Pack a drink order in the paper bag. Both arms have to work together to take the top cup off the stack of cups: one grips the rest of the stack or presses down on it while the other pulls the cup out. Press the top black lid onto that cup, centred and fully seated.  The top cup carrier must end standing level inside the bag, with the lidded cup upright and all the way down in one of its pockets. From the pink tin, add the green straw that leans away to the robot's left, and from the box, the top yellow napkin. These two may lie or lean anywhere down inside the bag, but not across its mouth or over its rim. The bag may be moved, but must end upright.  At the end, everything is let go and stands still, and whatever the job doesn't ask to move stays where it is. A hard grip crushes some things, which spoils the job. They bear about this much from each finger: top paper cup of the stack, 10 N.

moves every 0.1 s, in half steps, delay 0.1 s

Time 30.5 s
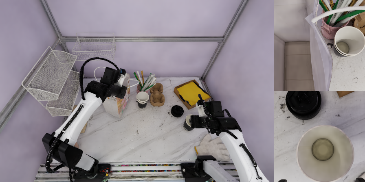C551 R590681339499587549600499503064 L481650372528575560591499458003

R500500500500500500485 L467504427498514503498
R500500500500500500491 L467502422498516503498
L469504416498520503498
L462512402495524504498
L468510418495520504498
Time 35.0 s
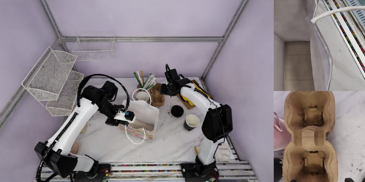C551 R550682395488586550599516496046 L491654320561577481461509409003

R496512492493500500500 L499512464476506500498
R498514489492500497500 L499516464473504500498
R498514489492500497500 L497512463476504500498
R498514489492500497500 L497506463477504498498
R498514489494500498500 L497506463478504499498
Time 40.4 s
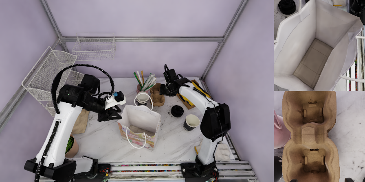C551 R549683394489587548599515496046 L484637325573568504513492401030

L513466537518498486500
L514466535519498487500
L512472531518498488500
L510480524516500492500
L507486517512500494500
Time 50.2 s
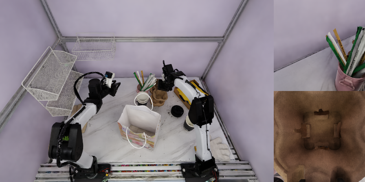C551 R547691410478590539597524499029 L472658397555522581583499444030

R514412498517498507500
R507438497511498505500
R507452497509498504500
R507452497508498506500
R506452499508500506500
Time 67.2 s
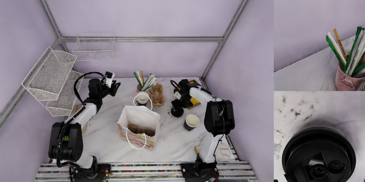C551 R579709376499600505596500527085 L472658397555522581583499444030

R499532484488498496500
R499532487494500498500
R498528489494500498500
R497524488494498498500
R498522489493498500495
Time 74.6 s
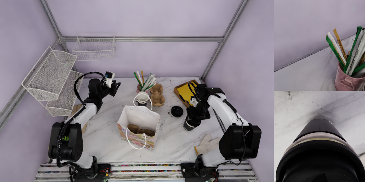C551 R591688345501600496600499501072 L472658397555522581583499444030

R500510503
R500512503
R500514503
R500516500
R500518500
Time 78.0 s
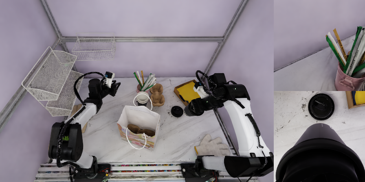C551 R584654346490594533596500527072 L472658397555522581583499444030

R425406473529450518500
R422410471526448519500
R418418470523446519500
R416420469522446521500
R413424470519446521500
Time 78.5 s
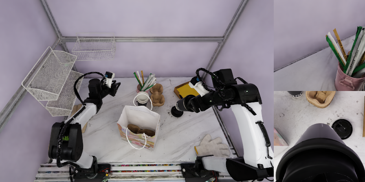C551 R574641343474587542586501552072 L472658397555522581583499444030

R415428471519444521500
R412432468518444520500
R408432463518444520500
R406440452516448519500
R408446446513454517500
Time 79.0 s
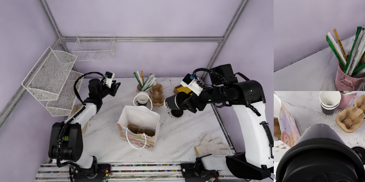C551 R559630340452579539564501577072 L472658397555522581583499444030

R417454445509462514500
R422460441509470511500
R426470439505480511500
R427476440504486508500
R452474463506496509500
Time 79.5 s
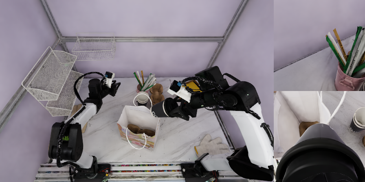C551 R540626327440576524538501592072 L472658397555522581583499444030

R452484475505500504500
R442494481503502500500
R430500477502498497500
R430516504499502492500
R437526533498508486500
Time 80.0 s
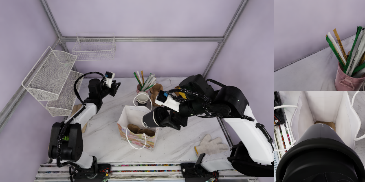C551 R531628318441579518531501595072 L472658397555522581583499444030

R444522543499510487500
R449532537499506484500
R457540528497504480500
R468536521497502480500
R479548515495502476500
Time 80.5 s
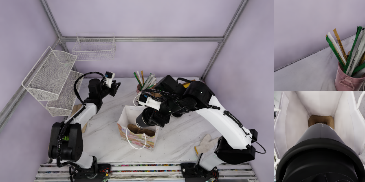C551 R519640325457589515533500594072 L472658397555522581583499444030

R493560507493502475500
R500558500493502475500
R502568497491502471500
R502576497489502467500
R505576496489502467500
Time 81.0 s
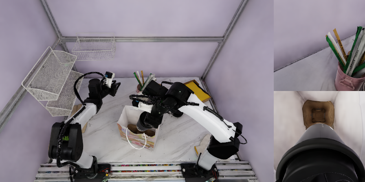C551 R518651327471595511533500594072 L472658397555522581583499444030

R509574494491502469500
R512566494491502471500
R511556491492502477500
R509542494496502482500
R506534495496502485500
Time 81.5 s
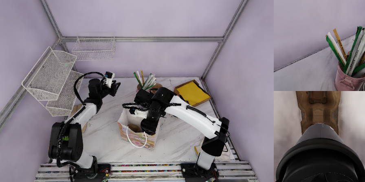C551 R520667326492600503533500594072 L472658397555522581583499444030

R502528497498502489500
R502526497497502490500
R504524495497502490500
R502520497497500493500
R502518497497500493500
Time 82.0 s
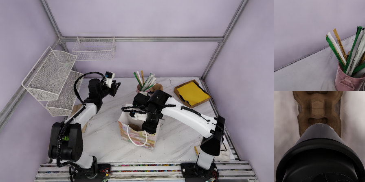C551 R521672326498600501533500594072 L472658397555522581583499444030

R502518497497500493500
R502518497499500492500
R502514497497500493500
R502508497
R501504496
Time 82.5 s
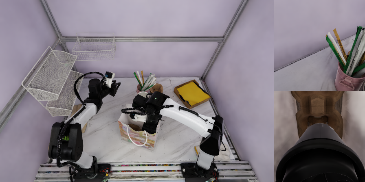C551 R522675326501600499533500594072 L472658397555522581583499444030

hold
hold
hold
hold
hold
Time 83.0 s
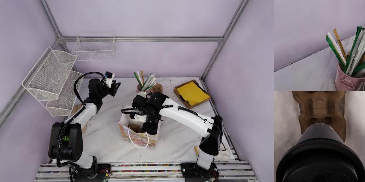C551 R522676326502600499533500594072 L472658397555522581583499444030

R500496497
R500494497
R500494500
R500494500
R500494500
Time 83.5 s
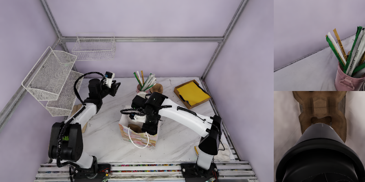C551 R522676325503600499533500594072 L472658397555522581583499444030

hold
hold
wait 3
R501520506
R502538511
R503550512
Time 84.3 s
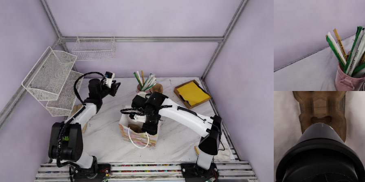C551 R522677325503600499533500594072 L472658397555522581583499444030

R503552512
R497542510504500505500
R497536510505500506500
R497522510505500506500
R499516509505500506500
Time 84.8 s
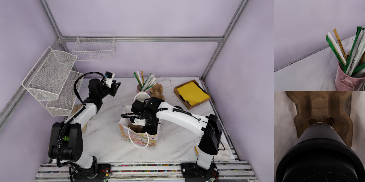C551 R523686325506600497533501594072 L472658397555522581583499444030

R500512507505500506500
R504514505504500505500
R505512504504500505500
R508514503
R508518503
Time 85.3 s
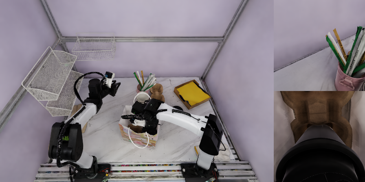C551 R522689326504600499533500594072 L472658397555522581583499444030

R506518502
R505518504
R505518504
R505518504
R505518504
R505518504
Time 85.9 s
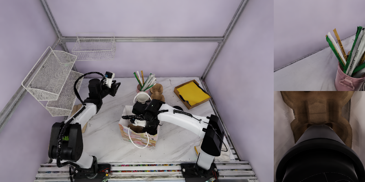C551 R522689326503600500533499594072 L472658397555522581583499444030

R505516504
R503516502
R503516502
R504516501
R504516501
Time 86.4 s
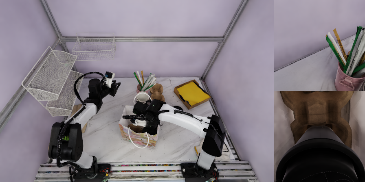C551 R522689326501600500534500594072 L472658397555522581583499444030

R504516501
R504516501
R506516499
R506516499
R504510501
R503506500
R500500500
R500496500
R499496502
R498496503
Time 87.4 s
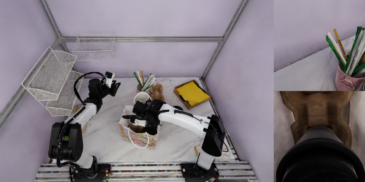C551 R522689326501600500534500594072 L472658397555522581583499444030

R496494505
R496494505
R496494505
R498494503
R498494503
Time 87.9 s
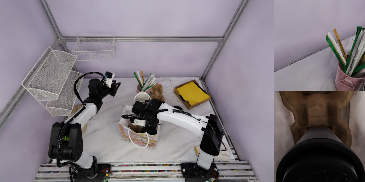C551 R521689326502600499534500594072 L472658397555522581583499444030

R498494503
R498494503
R498494503
R499494502
R500494500
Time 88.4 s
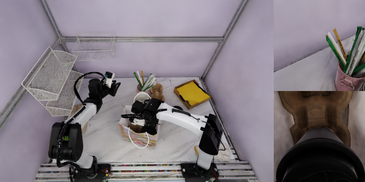C551 R521689327502600500534500594072 L472658397555522581583499444030

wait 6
R500504500
R502506501
R502508501
R503512500
R504514498
R504516498
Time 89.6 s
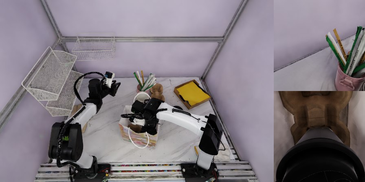C551 R521688327503600500534500594072 L472658397555522581583499444030

R503514500
R501512498
R504512498
R507514497
R511514495
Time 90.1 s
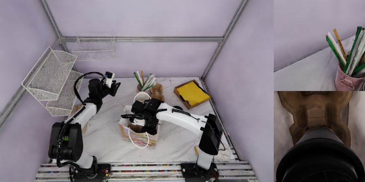C551 R521689327503600500534499594072 L472658397555522581583499444030

R514514495
R512514497
R510514497
R510514497
R510514497
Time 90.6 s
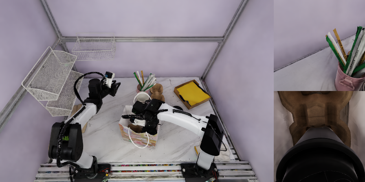C551 R522689327502600500533499594072 L472658397555522581583499444030

R510514497
R508514496
R507512497
R507512497
R504512498
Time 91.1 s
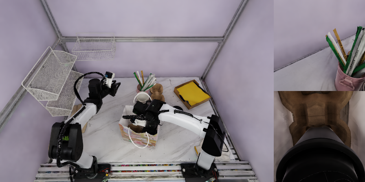C551 R522689326501600501533499594072 L472658397555522580583499444030

R504512498
R504512498
R504512498
R504512498
R504512498
R504512498
R504512498
R504512498
R507512497
R508512496
R508512496
R509510494
R508512496
R508510496
R508510496
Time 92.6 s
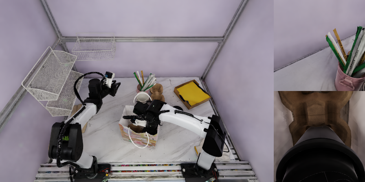C551 R522690326501600501533499594072 L472658397555522580583499444030

R508510496
R508510496
R508510496
R506510495
R506510495
R508510496
R506510495
R506510495
R505510496
R505510496
R505510496
R505510496
R504506498498500499490
R500502500500500500490
R500502500500500500514
R500502500500500500509
R500502500500500500506
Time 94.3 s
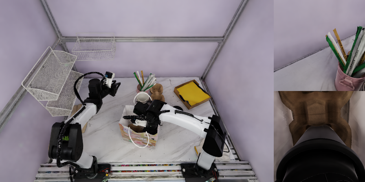C551 R523690326501600500533499594077 L472658397555522580583499444030

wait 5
R499496502 L513508512491498496500
R499490502 L527514524483498493500
R499482502 L539520535475496487500
R499476502 L541524542471496486500
R499470502 L538526542469494485500
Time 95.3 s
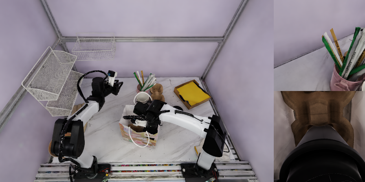C551 R523690326501600500533500594080 L477660400557525579582492443030

R498466503 L536526543466492485500
R489444505500498500500 L537528541466492485500
R482428504498494499500 L537530541466492485500
R473410503499494504460 L535532537466492485500
R476404495500494510460 L531532535468492487500
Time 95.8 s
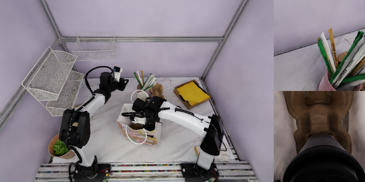C551 R520683328500600502532498595071 L485664408558533574582476448030

R489418487499496509460 L523526526473494490500
R491418486499498514474 L522522524475494490500
R484416484500498520483 L524522525475494490500
R500500500500500500500 L500500500500500500500
R500500500500500500500 L500500500500500500500
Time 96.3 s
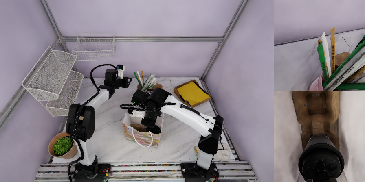C551 R517669330493600506532497595016 L490667413559539571581463453030

R504510498 L494498495
R492482501503500507500 L500486497
R490480500503500507500 L498486499
R490480500503498507500 L498486499
R490450497504498515500 L505490506497498498500
R490418497504496525500 L513494512492498494500
